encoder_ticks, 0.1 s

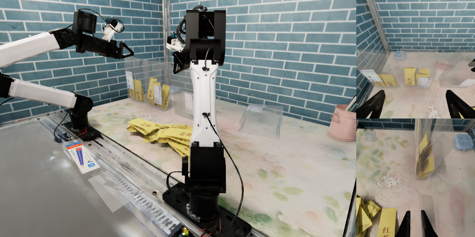R joints 42 127 130 -58 -27 -40, 359 113 222, 8 68 -73, 100 -3 7, 15. L joints -3 26 41 -31 -3 -1, 235 301 291, 96 1 -27, 1 -100 0, 88. Camera -292 -502 377, 67 63 -39, 68 -73 0
2521,3488,3527,1384,1737,1594,15,2019,2346,2519,1697,2011,2035,88

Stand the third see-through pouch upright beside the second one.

2510,3510,3569,1402,1737,1585,30,2019,2346,2519,1697,2011,2035,89
